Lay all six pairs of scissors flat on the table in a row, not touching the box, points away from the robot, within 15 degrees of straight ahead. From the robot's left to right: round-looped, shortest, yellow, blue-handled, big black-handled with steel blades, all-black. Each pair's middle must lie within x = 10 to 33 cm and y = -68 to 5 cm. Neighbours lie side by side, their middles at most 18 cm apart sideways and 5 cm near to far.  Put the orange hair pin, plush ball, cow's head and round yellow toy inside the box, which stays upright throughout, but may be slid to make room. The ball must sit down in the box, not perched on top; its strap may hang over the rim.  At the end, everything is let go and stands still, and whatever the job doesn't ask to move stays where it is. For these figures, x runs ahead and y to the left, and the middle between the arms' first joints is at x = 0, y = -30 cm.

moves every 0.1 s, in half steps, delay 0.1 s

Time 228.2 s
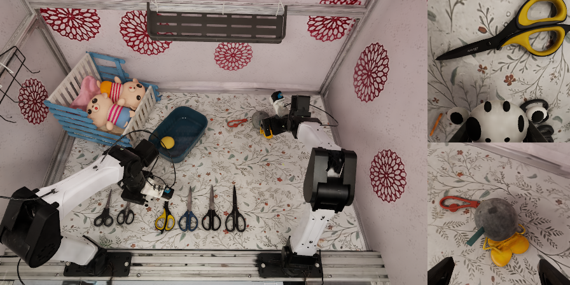C558 R566706402476575562594500535091 L448714323499600498473498404047

L503486505
L503486505
L503490505
L501494502
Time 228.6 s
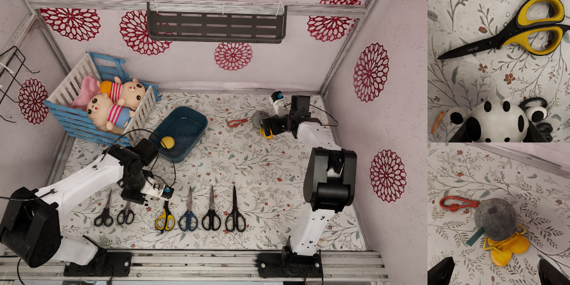C558 R566706402476575562594500535091 L449713323499600498473498404047

L500496500
hold
hold
hold
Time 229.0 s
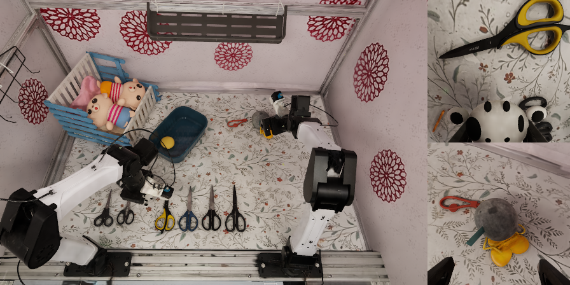C558 R566706402476575562594500535091 L448713323499600499473498404047

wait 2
L510490520501502497500
L517482539503504496500
L527474560504506496500
L531478567502506499500
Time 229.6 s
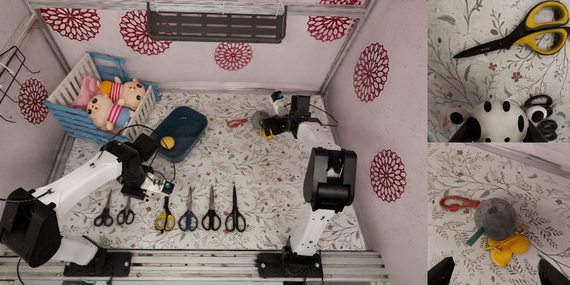C558 R566706401476575562594500535091 L451709329502600502472503404047

L531480567500508500500
L519492542498506501500
L519496542498506501500
L521498548498506501500
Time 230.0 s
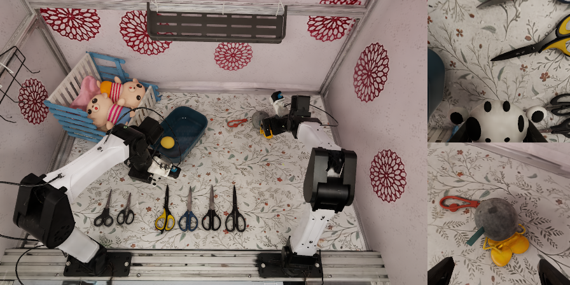C558 R566706401476575562594500535091 L455704339504600505469506405047

L533494571499508498500
L526500557499506498500
L524506553500506500500
L525510555498508501500
